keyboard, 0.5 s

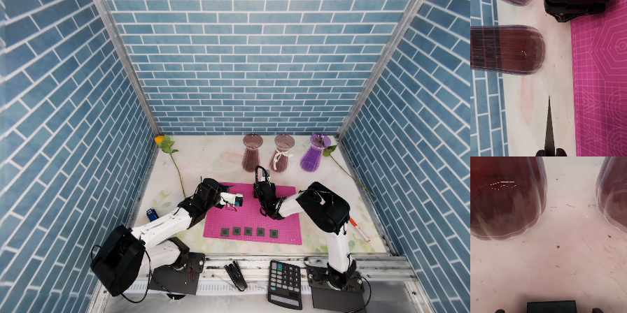R 137 864 533, -1 46 89, 100 3 0, 55. L -41 761 444, 46 53 71, -8 82 -56, 6. Camera 887, 0 77 64, 100 0 0

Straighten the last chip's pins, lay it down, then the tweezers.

R> d1 f9 s2 k1 l1 L> x6
